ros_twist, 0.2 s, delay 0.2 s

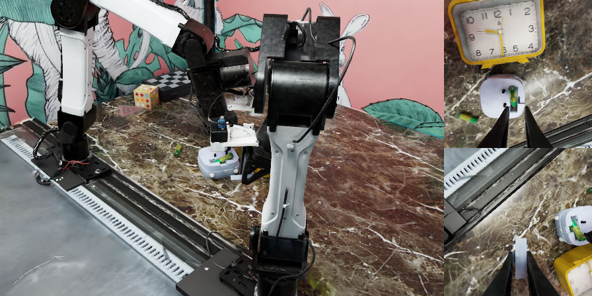R 148 -112 86, -25 35 -90, 67 74 10, 20. L 212 9 87, 21 -12 -97, -45 -89 1, 22. Camera -406 -567 579, 62 59 -51, 69 -73 0

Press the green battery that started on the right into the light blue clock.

right_twist: {linear: {x: -0.015, y: -0.011, z: 0.000}, angular: {x: 0.00, y: 0.00, z: 0.00}}
right_gripper: {position: 0.018}
left_twist: {linear: {x: 0.037, y: -0.013, z: -0.006}, angular: {x: 0.01, y: 0.06, z: -0.02}}
left_gripper: {position: 0.021}
